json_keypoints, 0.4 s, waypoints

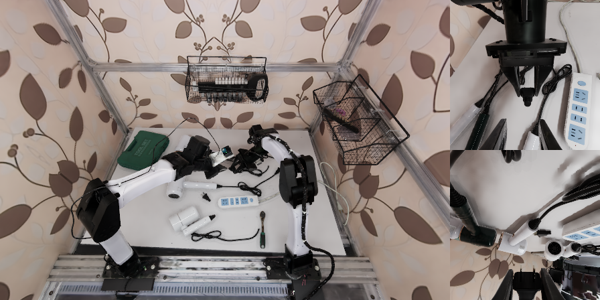R 382 -94 121, -13 66 -74, -91 -38 -18, 27. L 351 -40 194, 40 -64 -66, -91 -35 -21, 33. Camera -121 -58 878, 63 1 -78, 1 -100 -1
{"right": {"points": [397.3, -173.3, 209.8, 403.4, -85.1, 125.3, 360.6, -102.9, 116.7]}, "left": {"points": [303.6, 37.5, 272.8, 327.0, -48.9, 188.6, 375.6, -30.2, 199.7]}}

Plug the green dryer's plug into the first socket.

{"right": {"points": [394.1, -174.1, 227.0, 398.5, -84.7, 145.1, 365.5, -97.1, 137.7]}, "left": {"points": [303.6, 37.4, 272.9, 327.5, -48.8, 188.8, 375.1, -30.5, 199.7]}}
